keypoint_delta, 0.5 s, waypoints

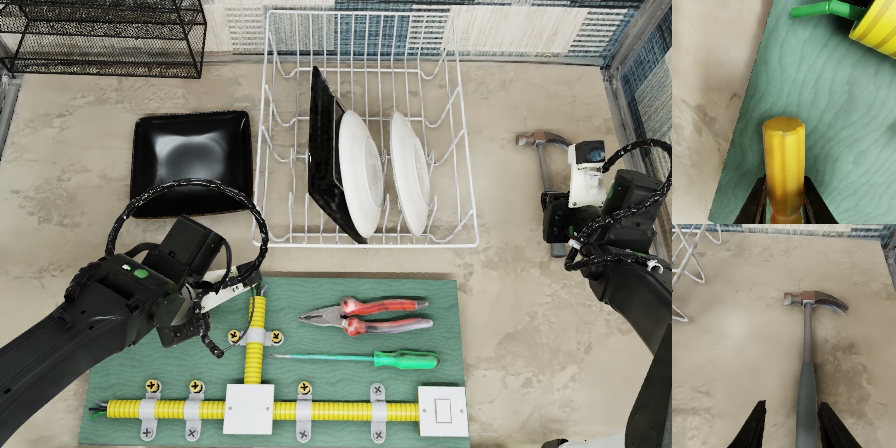R 368 793 410, -3 65 76, 100 -1 5, 38. L -197 813 240, -5 97 25, 39 25 -89, 23. Camera 881, 2 91 42, 100 -2 0

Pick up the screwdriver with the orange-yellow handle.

R389455398464414536471415551 L499386483546474567557485521
